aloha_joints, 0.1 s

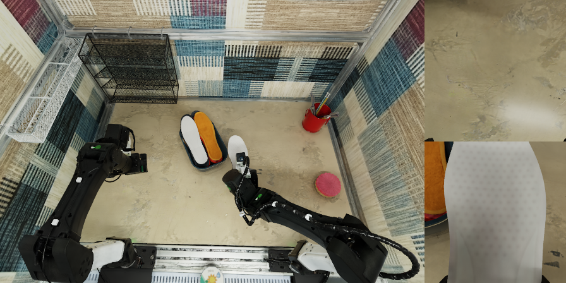R joints 50 82 42 -9 36 28, 300 -104 114, 78 2 -63, 9 -99 9, 59. L joints -4 79 70 -67 -4 -14, 280 299 172, 23 6 -97, 19 -98 -1, 90. Camera -19 -8 910, 49 2 -87, 2 -100 -1
[-0.064, 1.376, 1.219, -1.169, -0.071, -0.242, 0.97, 0.877, 1.433, 0.736, -0.162, 0.627, 0.484, 0.64]

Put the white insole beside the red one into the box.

[-0.064, 1.376, 1.219, -1.169, -0.071, -0.242, 0.98, 0.824, 1.546, 0.860, 0.020, 0.541, 0.334, 0.57]
